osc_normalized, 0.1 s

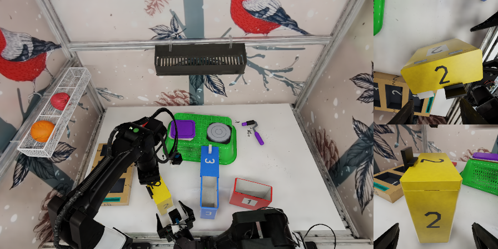R 130 133 88, 86 49 -16, 50 -87 -1, 90. L 217 192 205, 0 0 -100, -97 -24 0, 57. Camera -109 48 894, 63 2 -78, 0 -100 -3

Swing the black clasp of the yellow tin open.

[0.000, 0.000, 0.000, 0.000, 0.000, 0.000, -1.00, 0.012, 0.004, -0.019, -0.002, -0.009, 0.047, -0.23]
